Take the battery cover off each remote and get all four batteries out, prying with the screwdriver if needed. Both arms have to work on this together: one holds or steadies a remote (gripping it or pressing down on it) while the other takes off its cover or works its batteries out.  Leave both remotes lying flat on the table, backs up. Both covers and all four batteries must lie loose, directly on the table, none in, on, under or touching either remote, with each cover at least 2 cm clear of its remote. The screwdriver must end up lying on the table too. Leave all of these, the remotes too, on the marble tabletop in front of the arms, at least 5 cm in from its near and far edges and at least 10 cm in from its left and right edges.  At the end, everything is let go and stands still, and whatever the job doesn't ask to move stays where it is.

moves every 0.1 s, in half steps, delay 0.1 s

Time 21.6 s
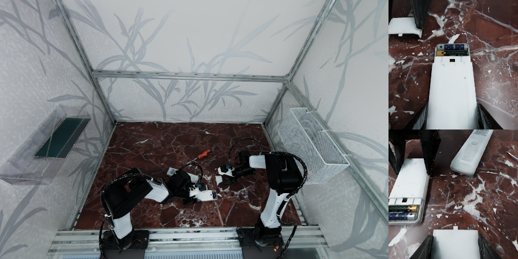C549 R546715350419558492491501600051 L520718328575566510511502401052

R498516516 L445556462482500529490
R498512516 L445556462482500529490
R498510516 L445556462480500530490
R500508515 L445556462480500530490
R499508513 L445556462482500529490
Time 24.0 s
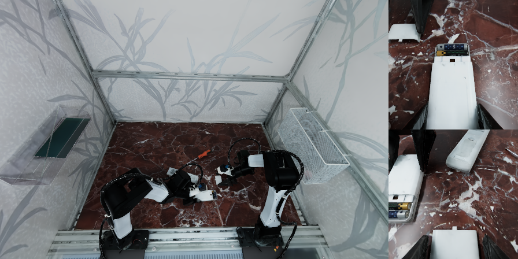C549 R546717352419558492491501600062 L520718328575566510511502401052

R476434441498498512485 L445556462482500529490
R462446403495496519485 L447556461482500529490
R458476386492496523491 L446556464482500529490
R461494404495498524500 L446556464482500529490
R472508442499502520500 L447556461482500529490
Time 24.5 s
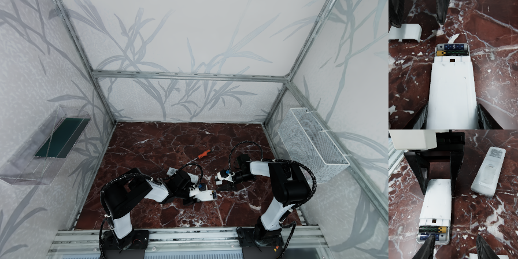C549 R541709337415551488488502599047 L520718327575566510511502401052

R477512466502502516500 L448556463482498529490
R485510489507502512500 L446556464482498529490
R490512497507502508500 L446556464482498529490
R494508500504502505500 L446556464480498530490
R497508497 L445556462482500529490
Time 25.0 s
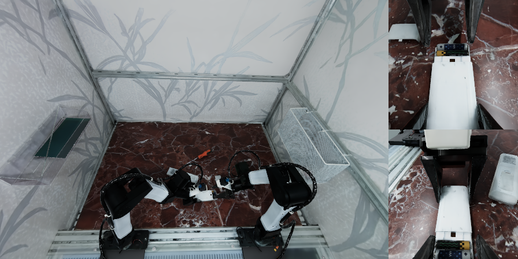C549 R537711331411544489488501599047 L520718327575566510511502401052

R498504496 L445556462482500529490
R500504494 L448556463482500529490
R501504491 L448556463482500529490
R501504491 L446556464482498529490
R501502491 L446556464482498529490
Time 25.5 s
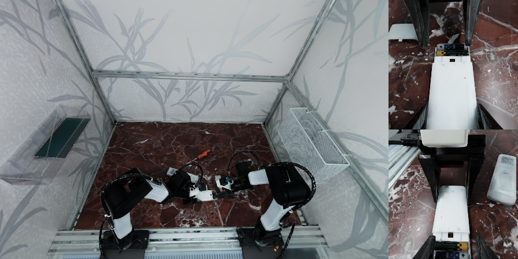C549 R537712331411544490488500599047 L520718327575566510511502401052

R500502494 L448556463482500529490
L448556463482500529490
L446556464482498529490
L446556464482498529490
L447556461482500529490
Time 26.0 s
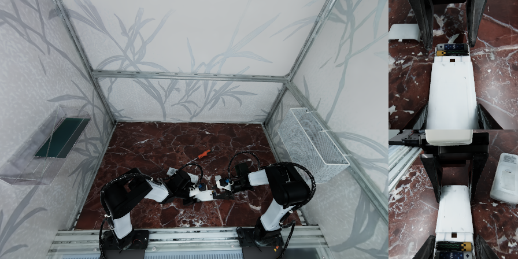C549 R537712330411544489489501599047 L520718327575566510511502401052

R501504497500502500500 L448556463482500529490
R502510495501504502500 L446556464482498529490
R502510495 L446556464480498530490
R501508502 L447556461480500530490
R501506508 L448556463482500529490
R501506508 L448556463481498527490
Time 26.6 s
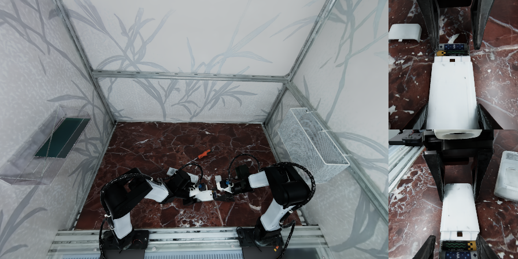C549 R537714328410543490490501599047 L520718327575566510511502401052

R502508504 L447556461482498529490
R502506504 L446556464482500529490
R502506504 L446556464482498529490
R502508504 L446556464482498529490
R502508504 L448556463481500527490
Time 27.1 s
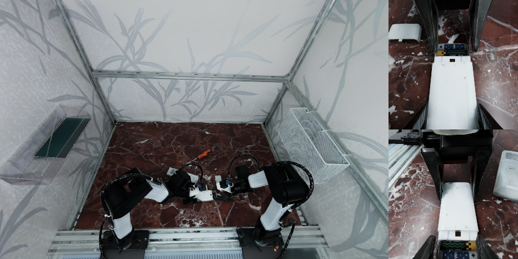C549 R537715329410543490490501599047 L520718327575566510511502401052

R501508502 L446556464482498529490
R503508501 L447556461480498530490
R503508501 L448556463482498529490
R503508501 L446556464482500529490
R503508501 L446556464482498529490
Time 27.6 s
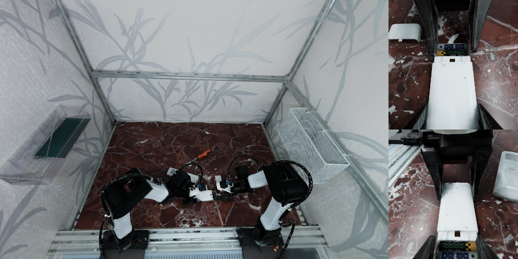C549 R537715329410542490490500599047 L520718327575566510511502401052

R503508501 L446556464481498527490
R503508501 L448556463481500527490
R503504501 L448556463481500527490
R503502503 L448556463481500527490
R503502503 L448556463482500529490
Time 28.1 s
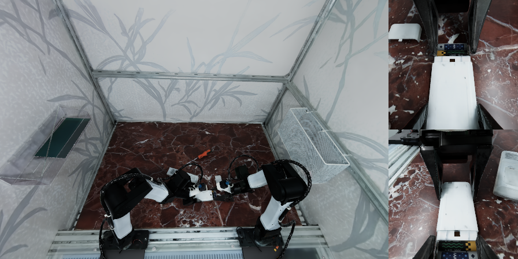C549 R537715329410542490490501599047 L520718327575566509511502401052

R503502503 L448556463481500527490
L448556463481498527490
L448556463481498527490
R500502500501500497494 L448556463481500527490
R500502500501500497494 L448556463481498527490
R502502499501500497488 L448556463481498527490
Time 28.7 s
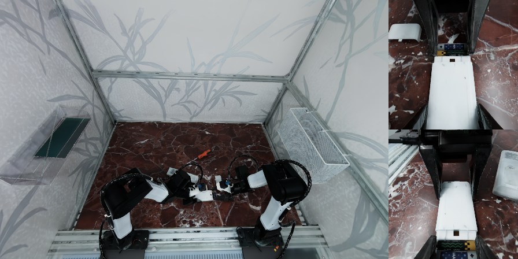C549 R537716329410542491490500599044 L520718327575566509511502401052

R503502501501500497489 L448556463479498528490
R502502499501500497491 L446556464480498530490
R502502499501500497494 L448556463479498528490
R502502499501500497494 L448556463479498528490
R502502499501500497504 L448556463479498528490
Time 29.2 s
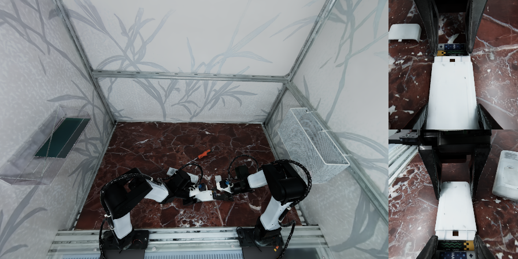C549 R537715329410542491490501600042 L520718327575566509510502401052

L448556463479498528490
L448556463479498528490
L448556463482498529490
L448556463479498528490
L446556464479498528490
L446556464479498528490
L448556463479498528490
R500500500488500498500 L448556463480498530490
R501500502475500497500 L448556463479498528490
R501498502464500497500 L446556464481498527490
R501496502456502498500 L446556464482500529490
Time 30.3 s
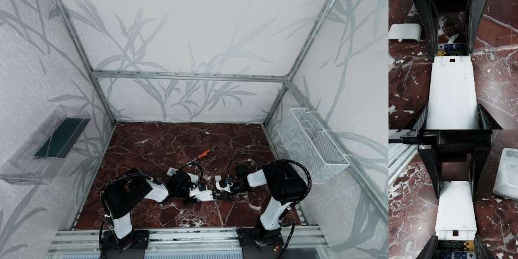C549 R537715330411543488489504599042 L520718327575566509511502401052

R500496500459504500500 L447556461482500529490
R500496500462504498500 L447556461482502529490
R502494499471504499500 L447556461482502529490
R502490499479504502500 L447556461482500529490
R501482497486504502500 L447556461481500527490
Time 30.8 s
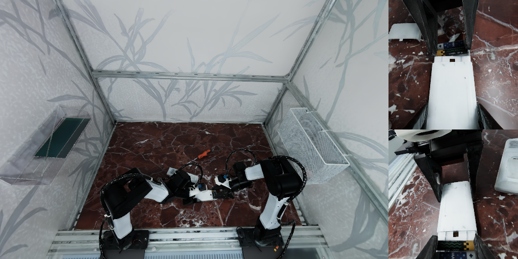C549 R537714330412543481489521597042 L520718328575566510511502401052

R500476500490504502500 L448556463479498528490
R501466502491504504500 L448556463479498528490
R500458504493504505500 L448556463479496528490
R509448507496504506500 L449556465479496528490
R519440510500502506500 L447556466479496528490
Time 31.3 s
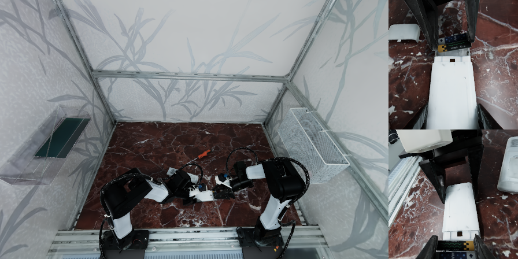C549 R537711329412544479490526596042 L520718327575566509510503400052

R546458512523502508500 L447556466479496528490
R566480508545500510500 L449556465479496528490
R567512501545498510500 L447556466479496528490
R553534493539494510500 L447556466479496528490
R529540492523492510500 L447556466479496528490
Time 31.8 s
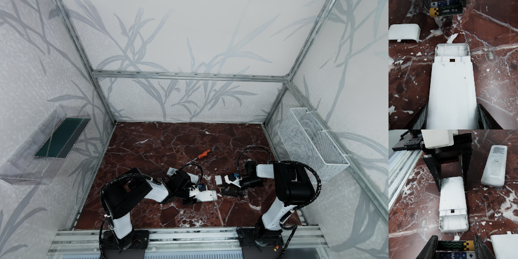C549 R549708332412546490494509599042 L520718327575566509510503400052

R514542492513494510500 L449556465479496528490
R505530496507496508500 L449556465479496528490
R500522500507498508500 L447556466479496528490
R497516503505500507500 L447556466479496528490
R497512503503502507500 L449556465479496528490
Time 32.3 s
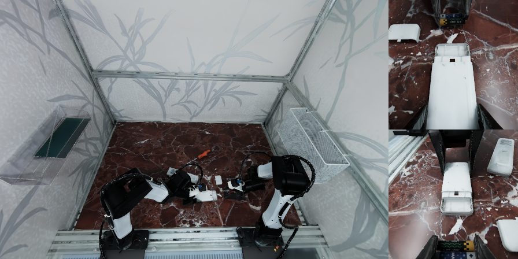C549 R552715330412546489489502599042 L520718327575566509510503400052

R495506504501504508500 L449556465479496528490
R495502504500504506500 L449556465479496528490
R495500504500504506500 L449556465479496528490
R495498504499504507500 L449556465479496528490
R497498503499504507500 L449556465479496528490
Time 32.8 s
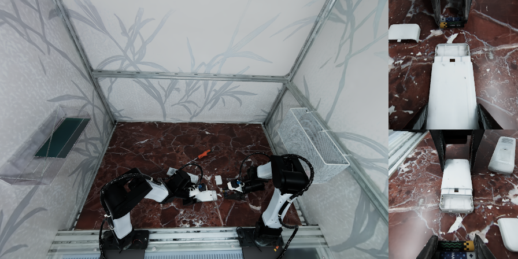C549 R552717330412546490488500599042 L520718327575566509510503400052

R496498502499504507500 L449556465479496528490
R496498502499502507500 L449556465479496528490
R494498502 L447556466479496528490
R497498503 L447556466479496528490
R497498503 L449556465479496528490
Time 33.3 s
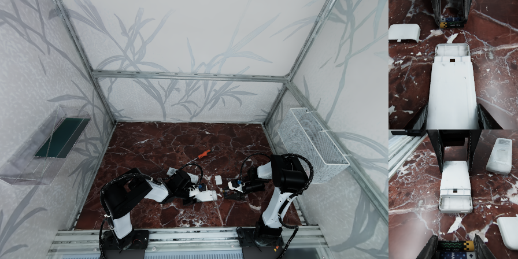C549 R552717331410544491490501600042 L520718327575566509510503400052

R497498503 L449556465479496528490
L449556465479496528490
L449556465479496528490
L461542473485498521490
L473528483491498515490
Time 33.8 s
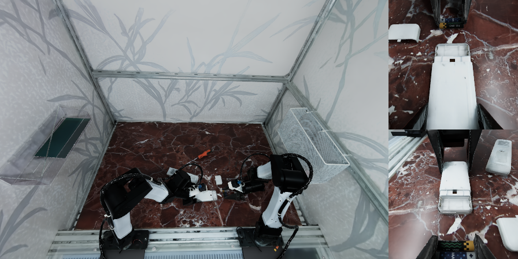C549 R552717331410543491490501600042 L520718327575566509510503400052

L485516491494500507490
L497502499500500500490
R502498499500502500514 L497504497499500503526
R502498499500502500511 L495506498499500503526
R501498497500502500507 L497504499499500503518
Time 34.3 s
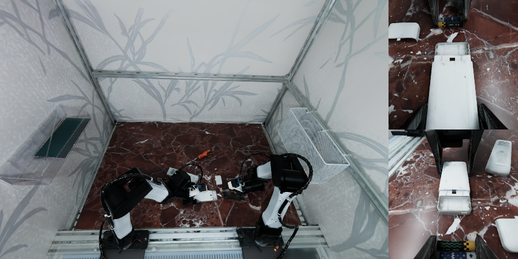C549 R552717331410543491490500599049 L519719327574566509510502401068

hold
hold
hold
R500482500 L500484500
R501464502 L500472500
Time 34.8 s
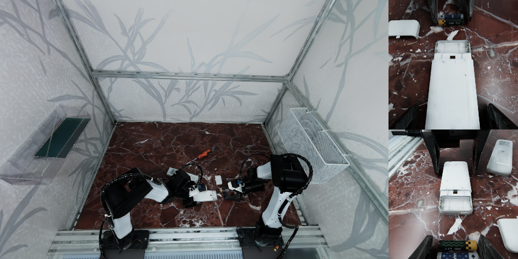C549 R552717331410543491490500599053 L519719327574567509510502401076

R495442504 L499452498
R490426502 L503430501
R461410516483514496500 L505408513504500494500
R432398528472528490500 L507392523507500491500
R417418536458550481537 L474390547507504491493
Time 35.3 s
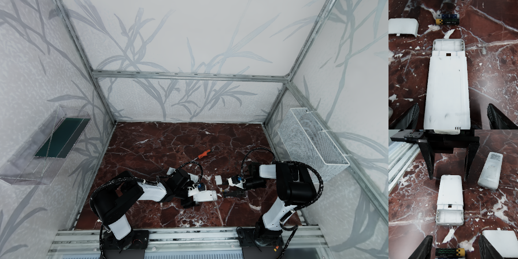C549 R549705333411545494491497600053 L517714326571570507510500401077

R422446547444572475537 L443394567505510491493
R433484558434590464520 L412414586501522491495
R435496568431604459500 L401434581499538492500
R437494578436612455500 L398460572498554490500
R440494585442620453500 L397486559494562490500
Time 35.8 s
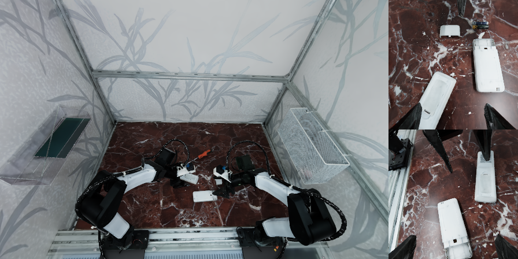C549 R534696333419559502520524595089 L501700347571570508510502400070

R445488594448622452500 L400502545491566489500
R453488597457620453500 L406504539492566486500
R468502586457616453500 L430504520495558483500
R475512571457612453500 L449506502495548483500
R476512562458606455500 L478492479493532483500
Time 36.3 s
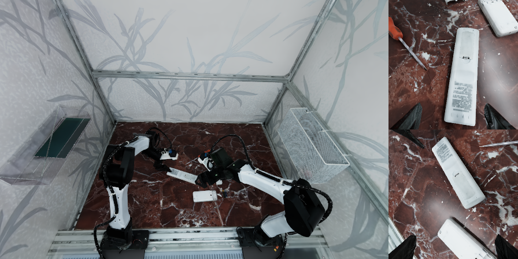C549 R520695342448584515575537554089 L479707365569571485479499402070

R477510555460602454500 L500478474494520485500
R478514548460598454500 L511468478495510487500
R479516539462594455500 L512468487497504488500
R489524526468580459500 L512470493497502488500
R499528518474566463500 L513470495495500489500
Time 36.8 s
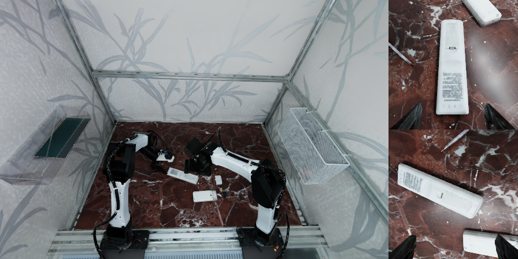C549 R510698351478597506597522496089 L476708363569569475468498405070

R512520508485544474500 L512472497496498491500
R515508509497526482500 L510480498497498493500
R513500510504514488500 L506488498
R507496517510508492500 L504492498
R500496522510504494500 L503494501
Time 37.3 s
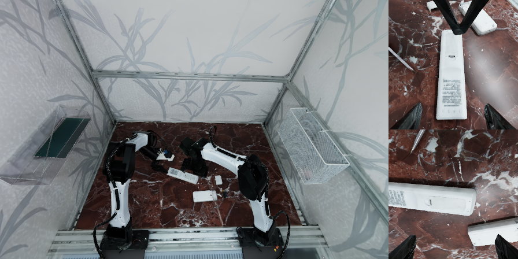C549 R510701350490599496596509472089 L477705362572565474468497405070

R498496522513502495500 L501496502
R498498520511500495500
R499502513507500497500
R497504510
R498502505
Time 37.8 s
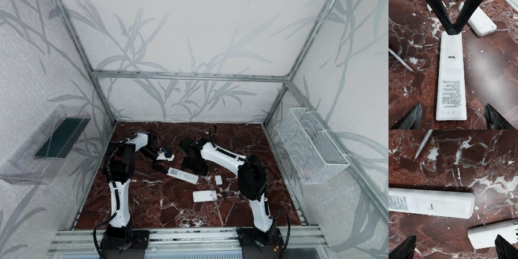C549 R510700352493600501595507471089 L477705362572564474468497405070

R497500503
hold
hold
hold
hold
hold
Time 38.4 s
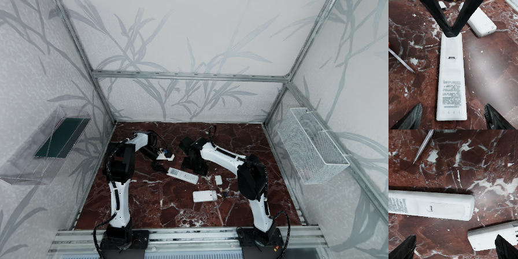C549 R510701352493600501595507471089 L477705362572564474468498405070

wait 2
L501522502
L503542503
L505560502
L505578496
L503582490494498502500
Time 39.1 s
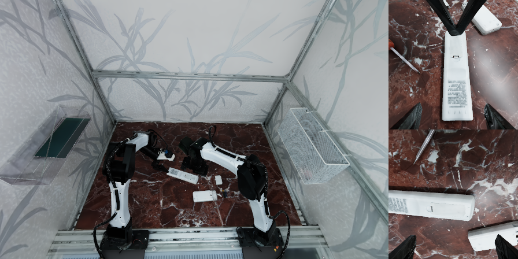C549 R510701352493600501595507471089 L478706364572565477468502405070

L500582489490498502500
L498568490492498501500
L499560492492500501500
L497550488492500501500
L498544486490500502500
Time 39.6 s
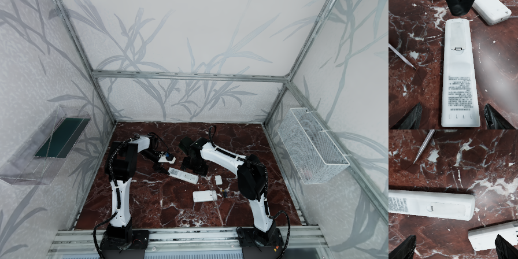C549 R510701352493600501595507471089 L479713365572565478469503405070

L498540484490500502500
L497540482488500503500
L497540482488500503500
L497540482488500503500
L497534482490500502500
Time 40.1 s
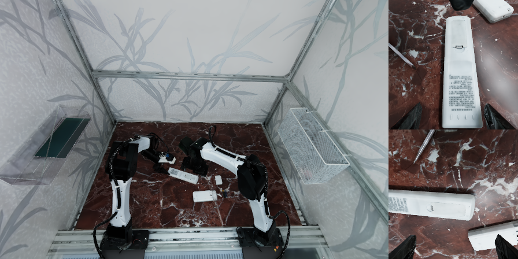C549 R510701352493600501595507471089 L479715364572565478468502405070

L497520488494500500500
L498506496
hold
hold
L499500503500500500492
L499500503500500500492
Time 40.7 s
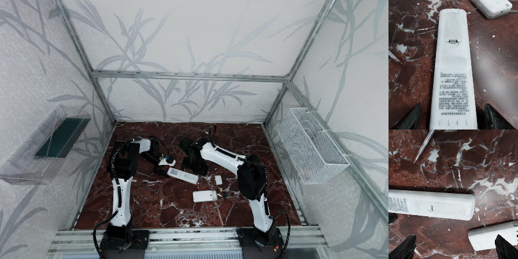C549 R510701352493600501595507471089 L478718362572565475469498405068

L499500503500500500484
L499498503500500500484
L499498503500500500484
L499498503500500500484
L499498503500500500492
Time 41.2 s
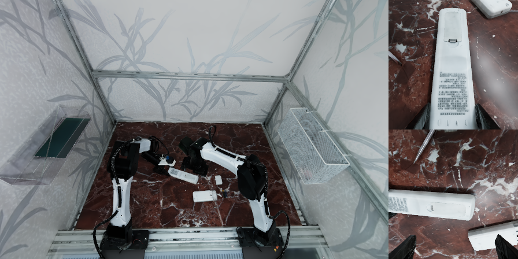C549 R510701352493600501595507471089 L478719362572565475469498405049

L499498503500500500492
L500488500500498500492
L499476498500496500490
L499484498
L498492496500494500490
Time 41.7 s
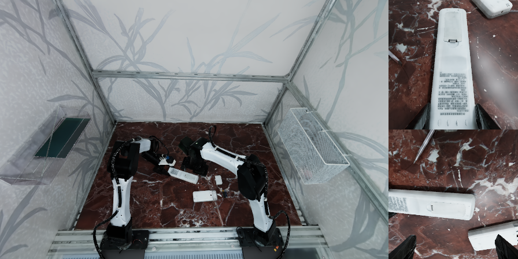C549 R510701352493600501595507471089 L478719362572565475469498405049

L500494496502494499490
L500498496
R495520504 L500498496
R490538506 L500498496
R490554506 L496506495502498506490
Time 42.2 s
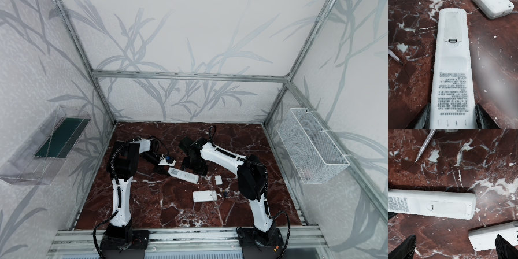C549 R510701353492600502595508471089 L479719362572565476470498405049

R493566503 L489516494502500510490
R497566499 L484524493502500514490
R497554499 L480532493503502518490
R497538499 L480532493503502518490
R497528499 L480532493503502518490
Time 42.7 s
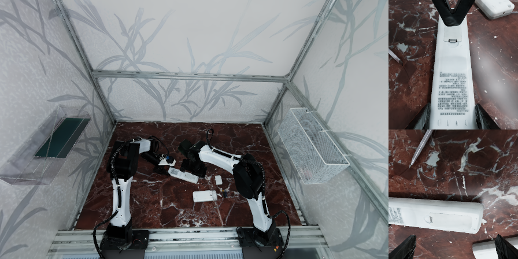C549 R509708354492600502595509471089 L479719362573564476470498405049

R499524498 L480530493503500518490
R502524495 L480530493502500516490
R504524494496500495500 L480530493502500516490
R504524494496500495500 L480530493502502516490
R504522494 L480532493502502516490
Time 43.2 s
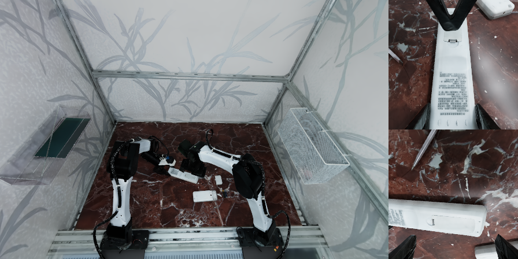C549 R508709354491600503595509471089 L479719362573565476470498405049

R502514495 L480530493502502516490
R501504497 L482530492502502516490
L482532492502502516490
L482532492503502518490
L480532493503502518490
R500508500 L480532493502502516490
R497516499 L480530493502502516490
R497516499 L480530493502502516490
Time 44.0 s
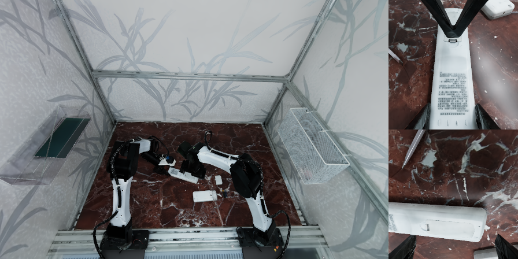C549 R508712353493600501596507471089 L479719362573565476470498405049

R498518501 L482530492502502516490
R499518503 L480530493502502516490
R501516502 L480530493502502516490
R501512502 L480530493502502516490
R501510502 L482532492503502518490
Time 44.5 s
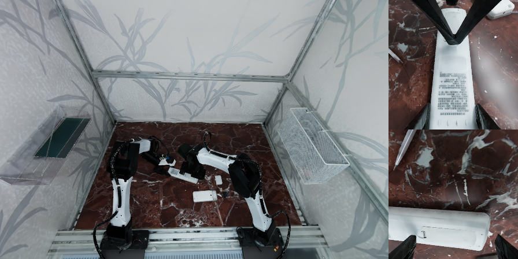C549 R508714353493600501596507471089 L479719362573565476470498405049

R499508503 L482532492503502518490
R501508502 L480532493502502516490
R501510502 L480530493502502516490
R502510499 L480530493502502516490
R502512499 L482530492502502516490
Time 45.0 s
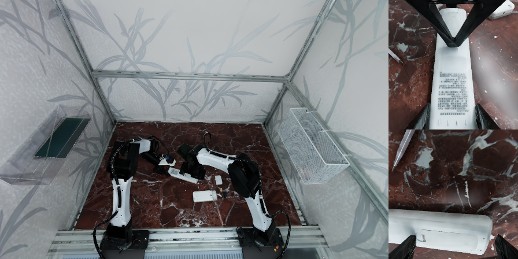C549 R508715353492600501595508471089 L479719362573565476470498405049

R502516499 L480530493502502516490
R501512502 L480530493502502516490
R501508502 L480530493502502516490
R501508502 L482532492502502516490
R501508502 L482532492503502518490
R501508502 L482532492503502518490
R501508502 L480532493503502518490
R501508502 L480530493502502516490
R501508502 L480530493502502516490
R501506502 L480530493502502516490
R500508500 L480530493502502516490
R501506502 L480530493502502516490
R501506502500502500495 L482530492502502516490
R500506500500502500495 L482530492502502516490
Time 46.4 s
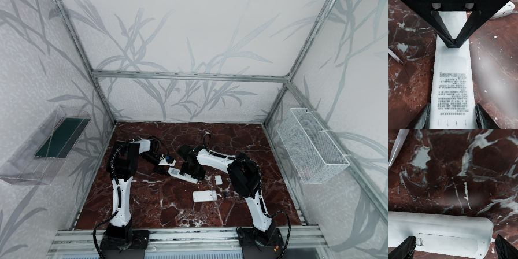C549 R508717353492600501595508471088 L479719362573565476470498405049

R503506501499502498492 L480530493502502516490
R504506500499502498492 L480530493503502518490
R506506498498502496492 L480532493503502518490
R504506498501502497492 L482530492502502516490
R502506499501500497492 L480530493502502516490
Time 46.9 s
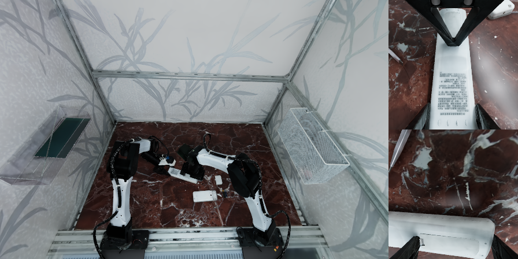C549 R508717353492600501595508471080 L479719362573565476470498405049

R502506499501500497495 L480530493502502516490
R502506499501500497506 L480530493502502516490
R507510495500500500500 L480530493502502516490
R511514489499500503500 L482530492502502516490
R510510492501500508500 L482532492502502516490
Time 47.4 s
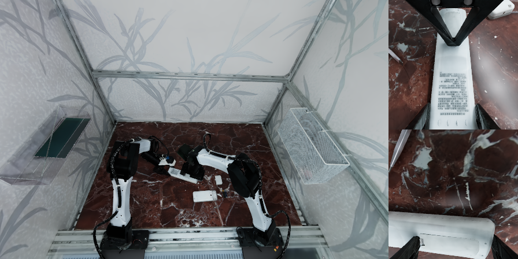C549 R508717353492600502595509471080 L479719362573565476470498405049

R510506492501500513500 L482532492502502516490
R505502491499498518500 L480532493502502516490
R504498494498498520500 L480536493501502517490
R500494496498498522500 L480536493501502517490
R497490499501498523500 L482534492502502516490
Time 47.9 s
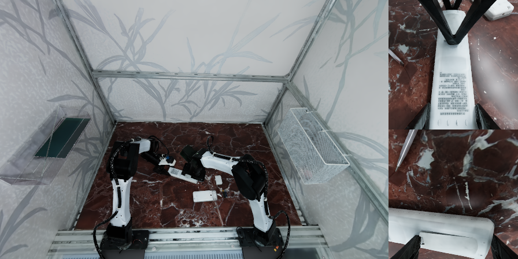C549 R508716353484598507594517471079 L479718362573565476470498405049

R497492499501498519500 L482534492502502516490
R497494499499498513500 L482534492501502517490
R497496497499498507500 L481534495501502519490
R497496497498498505500 L479534496501502519490
R497496499499498507500 L479532496501502519490
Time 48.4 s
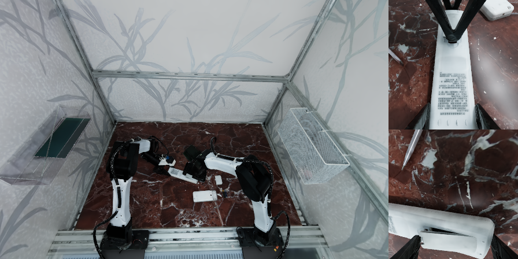C549 R508715353478597508593524472079 L479718362573564476471498404049

R497496499498498505500 L479532496503502518490
R497496497498498505500 L479532496503502518490
R497496497498498505500 L479532496501502519490
R497496499498500505500 L479530496501502519490
R497496499498500505500 L479530496501502519490
R497496499498500505514 L479530496501502519490
R497496499498500505509 L479530496501502519490
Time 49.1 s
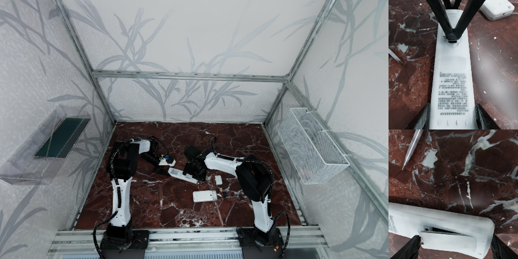C549 R508715353478597508593524472081 L479719362573564477471498404049

R497496499498498505505 L479530496503502518490
R495484504500500506500 L479530496503502518490
R495482504500500506500 L479530496501502519490
R497482503 L479530496501504519490
R497482503 L479530496501504519490
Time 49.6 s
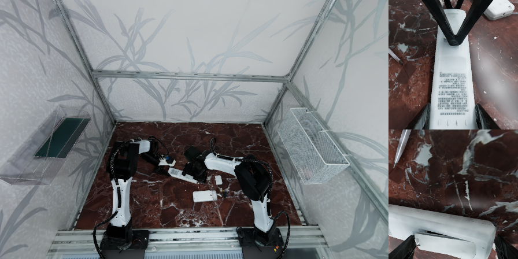C549 R508717353477597506593524472089 L479719362573564477471498404049

R495460504 L479530496501504519490
R493436505 L479530496501504519490
R488424507517476504500 L479530496501504519490
R481416512533452508500 L479530496501502519490
R482432509544430508495 L479530496501504519490
